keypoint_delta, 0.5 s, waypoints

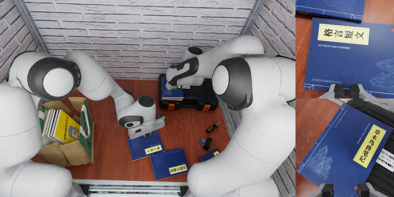R 207 721 687, -8 99 13, 85 0 52, 29. L 18 842 429, 3 100 -4, -92 1 -40, 8. Camera 891, 2 78 63, 100 -3 0

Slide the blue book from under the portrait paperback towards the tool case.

R501500500495500497502500502 L494500364495500516489500508
